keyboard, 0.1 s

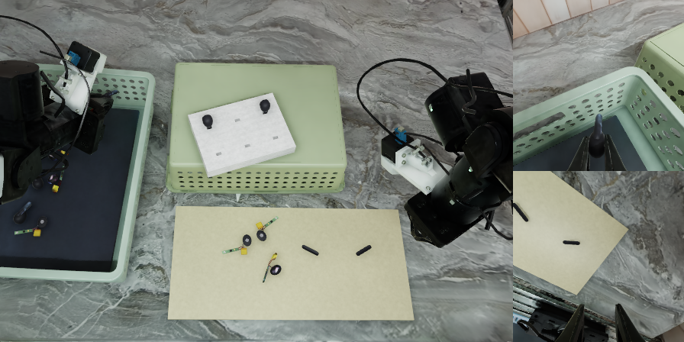R 265 595 211, 0 100 -1, 83 1 56, 30. L -206 637 422, 36 56 75, 88 6 -46, 14. Camera 712, 5 90 44, 100 -6 0

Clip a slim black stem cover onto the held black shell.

L> r1 w1 x14
